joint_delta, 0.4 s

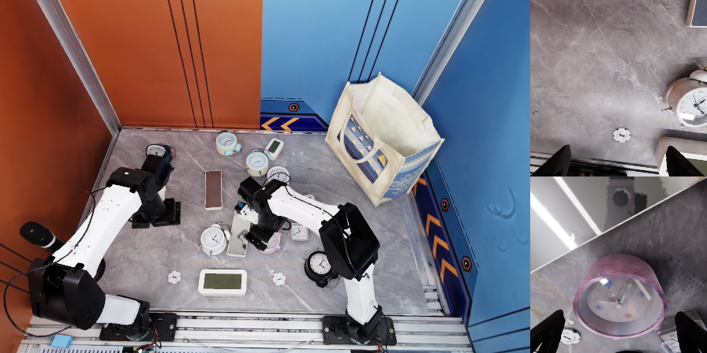R joints 45 115 85 -61 0 -12, 265 -46 55, -1 -1 -100, 83 -55 0, 93. L joints -13 81 72 -76 -2 -20, 248 256 162, 10 2 -100, 14 -99 -1, 78. Camera -139 -19 964, 57 -2 -82, 1 -100 3

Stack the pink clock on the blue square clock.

R499523450572500499501 L500500500500500500499
